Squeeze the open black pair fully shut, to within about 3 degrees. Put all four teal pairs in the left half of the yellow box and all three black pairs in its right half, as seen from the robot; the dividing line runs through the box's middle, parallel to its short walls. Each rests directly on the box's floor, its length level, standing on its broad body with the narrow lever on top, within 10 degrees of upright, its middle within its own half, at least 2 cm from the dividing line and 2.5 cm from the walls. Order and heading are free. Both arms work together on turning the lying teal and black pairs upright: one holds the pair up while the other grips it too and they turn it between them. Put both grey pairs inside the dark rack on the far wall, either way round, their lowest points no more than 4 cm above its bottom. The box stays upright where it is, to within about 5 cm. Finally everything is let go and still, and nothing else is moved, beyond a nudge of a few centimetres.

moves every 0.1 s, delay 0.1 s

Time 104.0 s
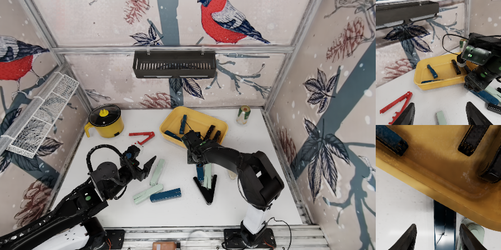C549 R515705370499591542600500504051 L465654349554515583582512445060

R506521501497502498500 L511487521497500466500
R506521501498501499500 L511487520497500466500
R506523501498501499500 L510484520498500466500
R506524500497501499500 L509485521498499466500
R505524501498502499500 L508485521497499466500
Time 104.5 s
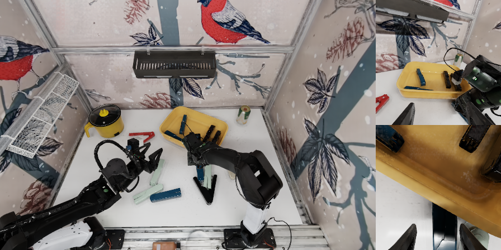C549 R515708370499591542600499504051 L470657358555504584582479447060

R505525501498502499500 L508485521497499466500
R505524500498502499500 L507483521497499466500
R505525499497502499500 L507481522498498466500
R505524497495501499500 L507478523498498466500
R506524495494501499500 L508473523499498465500
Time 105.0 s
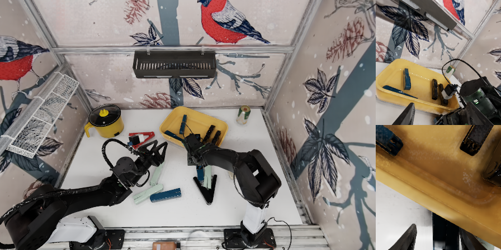C549 R515709372499589546600500503051 L475660366553494585571448452060

R506525494494501499490 L507472524499498466500
R506525494494501499490 L506475524498497466500
R505524493493501499494 L506476526498497471500
R505524492493500499500 L506478529498497475500
R505524491492500499491 L503482521499498483500
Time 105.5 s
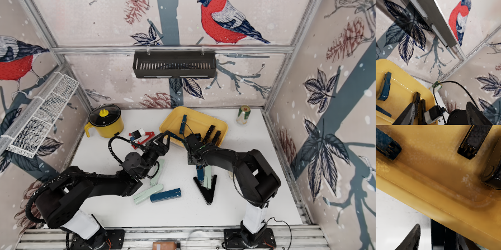C549 R515709373500588547600499502041 L480656375546481587550425457060

R505524491492500499491 L499488513499498489500
R504523490492500499487 L496494507499498494500
R502523489492500500491 L497496505500498496500
R501523489492499500479 L498496505500499497500
R501524489491499500483 L498496505
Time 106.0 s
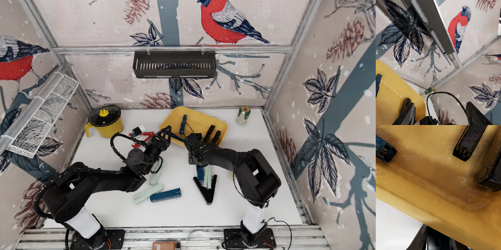C549 R517709374502588548600498501020 L480653378543478587542419458060

R499516484491499500492 L499497505
R497509478491498500500 L500498503
R497498472491498500500
R497487467491498500500
R496472469494497502500
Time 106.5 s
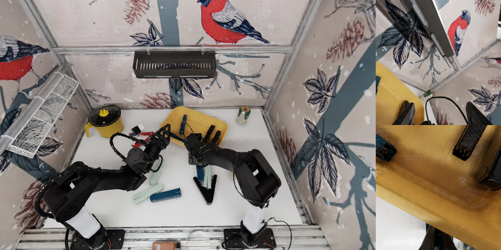C549 R516709372502589546600497502007 L480652379542476588541418459060

R497459478499496504500
R497457487502497505500
R493454495505495506500
R489452499506494506500
R488451502507492506500
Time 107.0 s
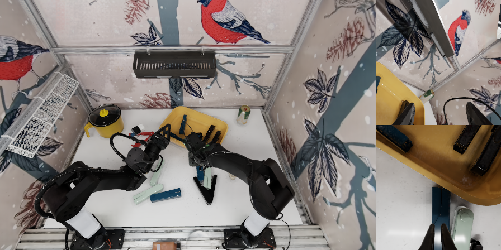C549 R516697365497589546600500507007 L480652379542476588541418459060

R487448505508492506500
R487448507508491506500
R487450508508492506500
R485450509508491506500
R484450511508491506500
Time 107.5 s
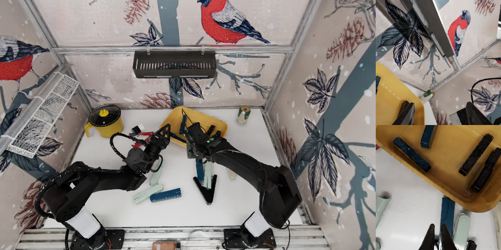C549 R512680369488583554599504515007 L480652379542476588541418459060

R484450512508491506500
R483451514508491507500
R482455516508491506500
R481460517507491505500
R478465521507491505500
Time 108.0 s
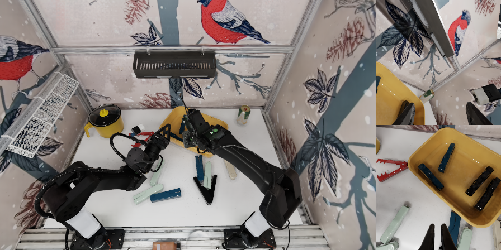C549 R505662374476575562596509526006 L480652379542476588541418459060

R476468524507491505500
R477470525507491505500
R475470528508491506500
R473471530509491506500
R471472531509491507500
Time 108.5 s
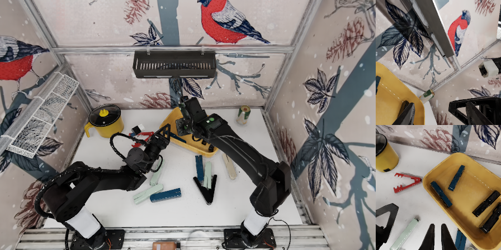C549 R495651384466568565592510537006 L480652379542476588541418459060

R469475534510491507500
R470478533510492507500
R473481531509492507500
R476482526508493507500
R480481522508494507500
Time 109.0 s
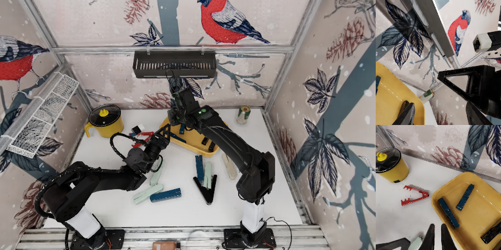C549 R486648394458562567589511545006 L480652379542477588541418459060

R483480519508495506500
R486481517507496506500
R488482515506496505500
R489485514505497505500
R490486513505497505500
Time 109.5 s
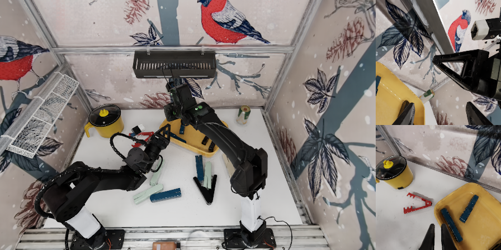C549 R482645399454557568586511549006 L480652379542477588541418459060

R490487513505497505500
R491487513505497505500
R492487511504497505500
R494488509504498504500
R496488507504498504500
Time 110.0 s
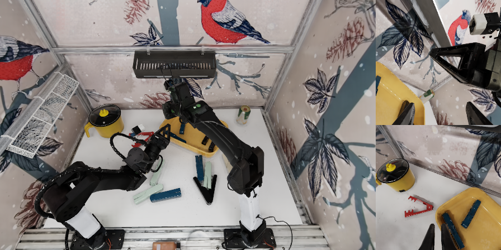C549 R479644402452556568585511551006 L480652379542477588541418459060

R496489507503499504500
R496489507503499504500
R496489507503499504500
R497491505503499503500
R498495504
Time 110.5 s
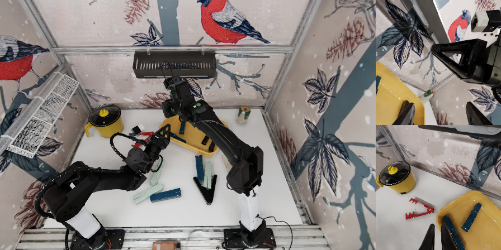C549 R479642403450553569585512552006 L480652379542477588541418459060

R499498502
hold
hold
hold
hold
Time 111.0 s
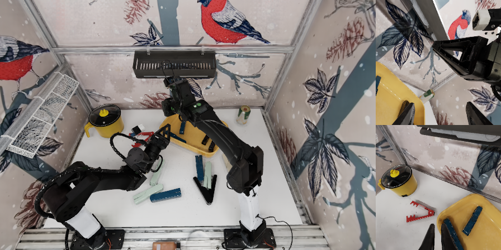C549 R478641403449551569584512553006 L480652379542477588541418459060

hold
R509501500499500500540
R517501500499500500540
R529502500499501500529
R536500496499500500509
R538496485498503499500
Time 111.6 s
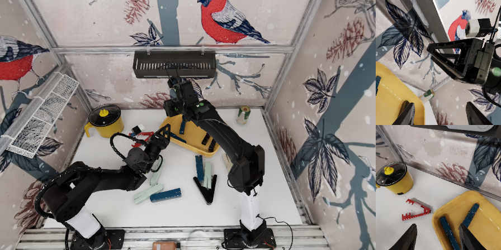C549 R484646406451555568585513551052 L480652379542477588541418459060

R536493476497505498500
R530494473496505498500
R525507469493506497500
R525520466490509495500
R525528465488510494500
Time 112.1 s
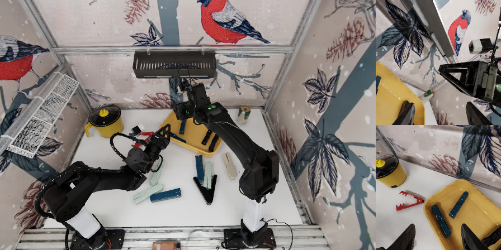C549 R495648400455559567587513547054 L480652379542477588541418459060

R526529465488512493500
R524527463489512494500
R523525462489512494500
R523526462489512494500
R523527464489512494500
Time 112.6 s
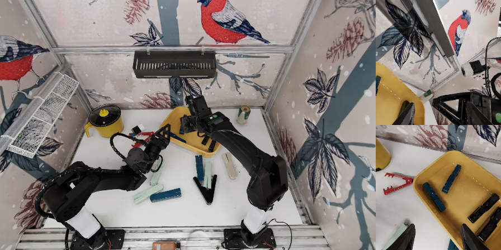C549 R503661390468572562593511535054 L480652379542477588541418459060

R523528464489512494500
R523530464489513493500
R523531463489513493500
R522530464489513493500
R522531465489513493500
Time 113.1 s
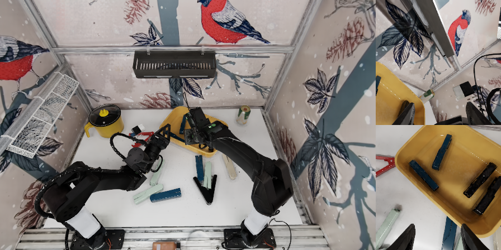C549 R509674379481582555597508522054 L480652379542477588541418459060

R522532466489513492500
R521531467490512492500
R520533471490512492500
R518535475490512492500
R516537484493510494500
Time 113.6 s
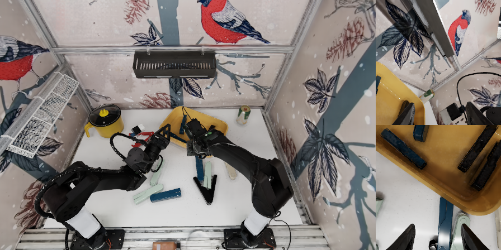C549 R513686371492589545599504510054 L480652379542477588541418459060

R514541490495508494500
R512532493496505495500
R509526498499504496500
R507521501500504497500
R507522499500503497500
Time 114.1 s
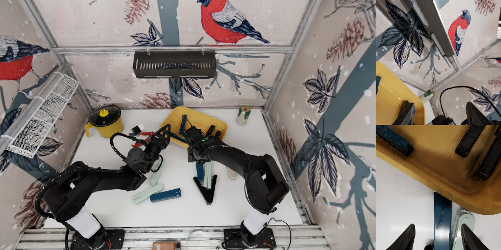C549 R515698369497591541600501505054 L480652379542477588541418459060

R508519497499503497500
R509517497499503497500
R509514498499503497500
R510515498499503496500
R511516496498503496500
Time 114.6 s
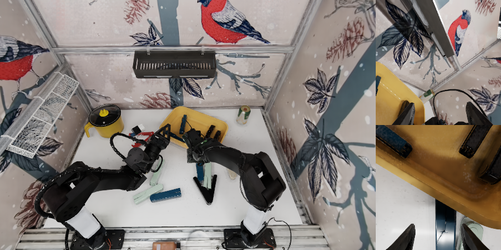C549 R514703371496591542600502505054 L480652379542477588541418459060

R511515495498502496500
R511515495498502496500
R510513494498502496500
R510512493498502496500
R510510493498502496500
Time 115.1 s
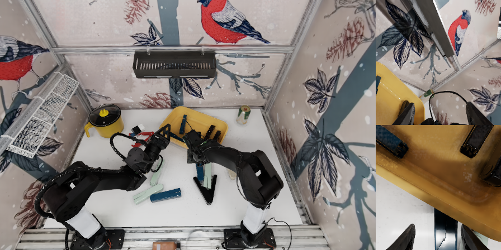C549 R514706372496590542600502504054 L480652379542477588541418459060

R510509492497502495500
R510508492497502495500
R511508492497502495500
R510506492498502496500
R510506492498502496500
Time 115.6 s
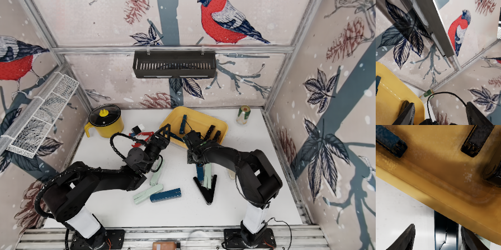C549 R514707372496591542600502504054 L480652379542477588541418459060

R510506492498501496500
R508503494498501497500
R505501496
R503499498
R502499499
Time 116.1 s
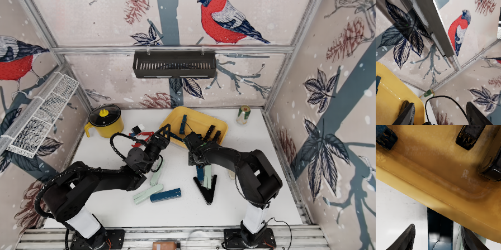C549 R517709370500591540600498503054 L480652379542477588541418459060

R501498499
hold
R500498500
R499497501
R499497501
R499497501
R499497501
R499497501
R499498501
hold
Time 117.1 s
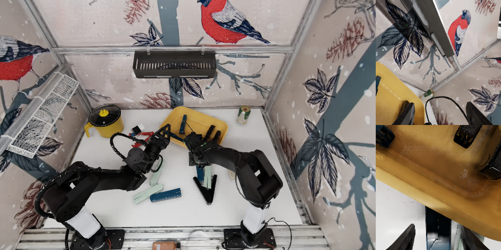C549 R517708370500592540600498503054 L480652379542477588541418459060

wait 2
R499502501
R499505501
R499507501
R499510502
R499512501
R499513501
R497513500
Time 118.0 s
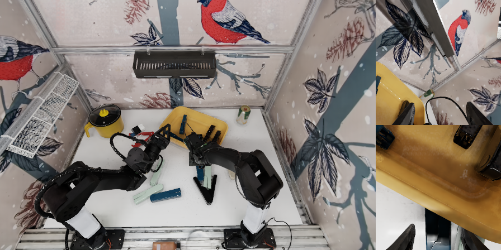C549 R517709370500591541600499503054 L480652379542477588541418459060

R495513499
R493513499
R493515499
R494518499
R494520499
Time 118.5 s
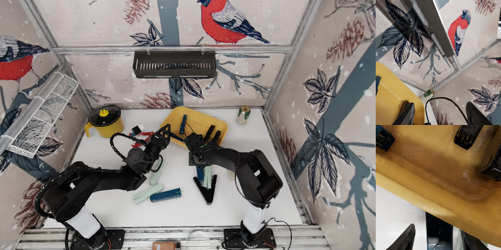C549 R517710370499591542600500501054 L480652379542477588541418459060

R494519499
R495519498
R496517497
R496515496499498498500
R496514497499498498500
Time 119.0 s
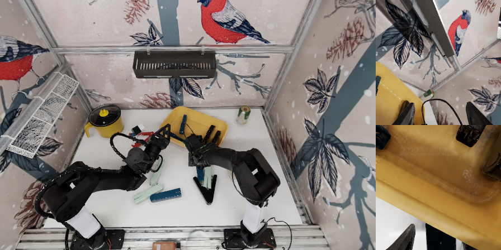C549 R516712371499591542600500501054 L480652379542477588541418459060

R496513497499498498500
R496513497499498498500
R496513497498498498500
R497511497498498498500
R499506498
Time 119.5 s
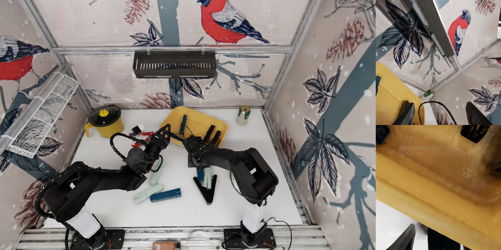C549 R516715370500591541600499502054 L480652379542477588541418459060

hold
hold
hold
R502500501500500499488
R504500501500501499488
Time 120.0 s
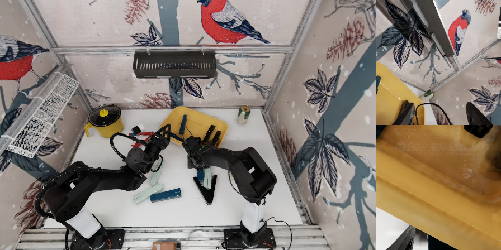C549 R516716370500591540600499502051 L480652379542477588541418459060

R505500501500500500486
R506500501500500500492
R506500501500500500491
R507499500500500500494
R506499500499501500491
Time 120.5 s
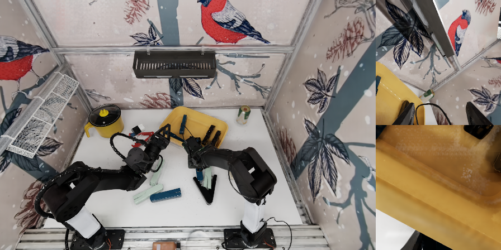C549 R516716370500591541600499503032 L480652379542477588541418459060

R506499499499501500494
R506499498499501500495
R506499498499501500495
R506499498499501500505
R505499498499501500490
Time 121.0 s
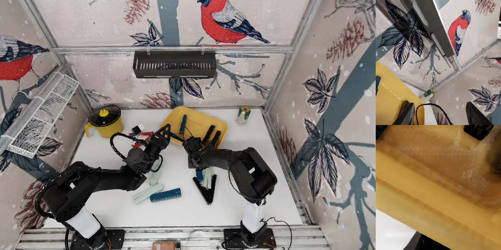C549 R516716370500591542600499503029 L480652379542477588541418459060

R504499498
R502499498
hold
hold
R498491494
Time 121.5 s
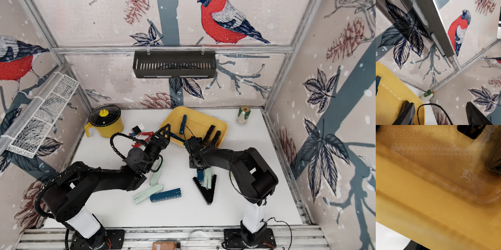C549 R517716370501591541600498502029 L480652379542477588541418459060

R496483490499499500490
R495471486
R493462485
R489447487506496504490
R487436490510494507490
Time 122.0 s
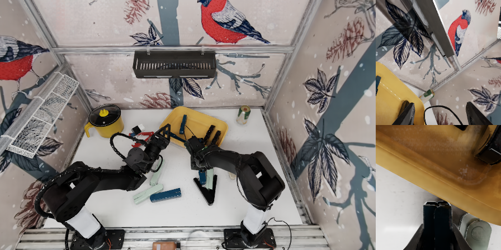C549 R519709364502592538600496503029 L480652379542477588541418459060

R487426504514492509490
R485423515515490509490
R481425528515488509490
R480430534515487508490
R479433539515487508490
